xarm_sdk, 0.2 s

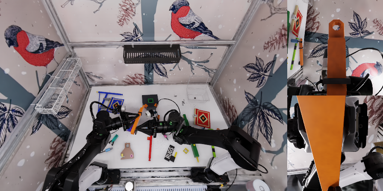R 176 89 260, -5 100 1, -15 1 -99, 0. L 248 100 254, 35 -93 -6, 14 -1 99, 18. Camera -126 65 876, 65 -1 -76, -2 -100 -1
right.set_servo_cartesian([176.4, 89.1, 260.2, -89.1, 8.4, 2.9])
right.set_gripper_position(0)
left.set_servo_cartesian([248.4, 99.8, 253.7, 93.6, 7.3, 21.0])
left.set_gripper_position(168)

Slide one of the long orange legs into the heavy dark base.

right.set_servo_cartesian([178.0, 92.8, 265.0, -88.4, 8.0, 2.9])
right.set_gripper_position(302)
left.set_servo_cartesian([245.7, 95.7, 253.4, 93.5, 7.7, 19.7])
left.set_gripper_position(0)
